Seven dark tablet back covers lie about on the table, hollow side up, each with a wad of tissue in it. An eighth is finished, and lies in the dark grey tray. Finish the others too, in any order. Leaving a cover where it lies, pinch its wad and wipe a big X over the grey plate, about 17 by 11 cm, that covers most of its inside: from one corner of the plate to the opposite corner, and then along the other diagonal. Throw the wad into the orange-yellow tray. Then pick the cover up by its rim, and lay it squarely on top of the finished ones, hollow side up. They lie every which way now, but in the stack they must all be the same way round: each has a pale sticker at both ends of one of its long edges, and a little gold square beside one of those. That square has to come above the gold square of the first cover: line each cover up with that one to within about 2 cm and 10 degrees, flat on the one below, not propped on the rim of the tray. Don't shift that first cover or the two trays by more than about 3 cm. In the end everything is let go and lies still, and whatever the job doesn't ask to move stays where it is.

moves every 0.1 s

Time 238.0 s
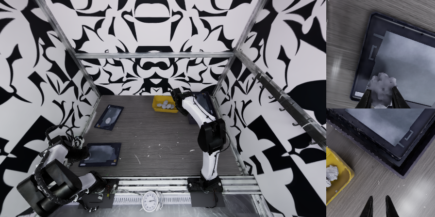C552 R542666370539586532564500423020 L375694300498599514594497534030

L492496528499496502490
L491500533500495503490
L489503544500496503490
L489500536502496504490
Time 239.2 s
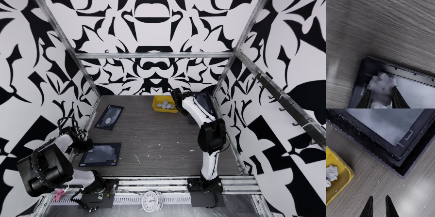C552 R542666370539586532564500423020 L373699313497599513593498537030

L518505497500498502490
L531505489
L531505489
L539506482498499496490
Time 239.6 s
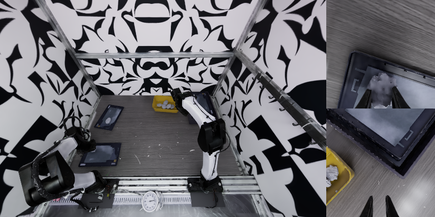C552 R542666370539586532564500423020 L378699313491598517593502537030

L541507476497498495490
L544506472496498495490
L547507467495498495490
L546507465493496495490
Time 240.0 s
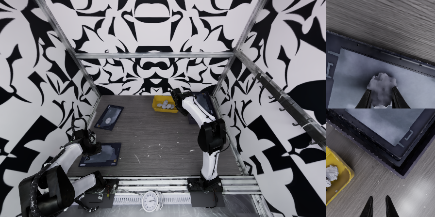C552 R542666370539586532564500423020 L389698309492598520594501535030

L542507465493496496490
L541507463492495496490
L540507462492494497490
L537507462492494498490
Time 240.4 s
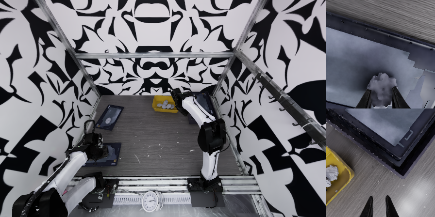C552 R542666370539586532564500423020 L401698304494598521595499533030

L535507461492493498490
L532507461492491499490
L522507467492491499490
L508483475493490500490
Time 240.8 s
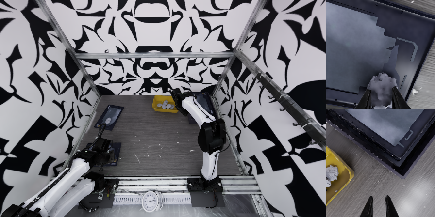C552 R542666370539586532564500423020 L414698297497598519595497531030

L497457483494490501490
L496458489496493502490
L497471494498496502490
L495492490496497502490
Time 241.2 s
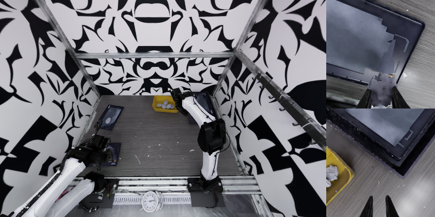C552 R542666370539586532564500423020 L414688295497599517593497537029

L495498491496498503490
L496497496
L497497499
L497496501
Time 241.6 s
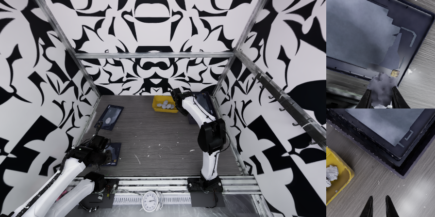C552 R542666370539586532564500423020 L414689292496599513593499538029

L498496502
L499497503
L499498502
hold
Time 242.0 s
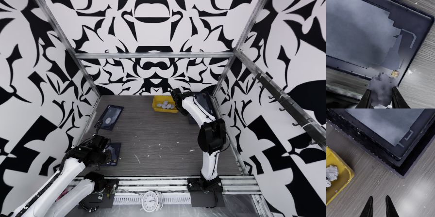C552 R542666370539586532564500423020 L413688293494599514592500538029

hold
hold
hold
L503478504501501500490
L505457508502502500490
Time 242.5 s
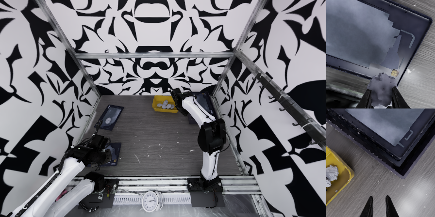C552 R542666370539586532564500423020 L414684294494599515593499538029

L513459520505504501490
L517477525505506503490
L520497526503507504490
L513502521503503503490
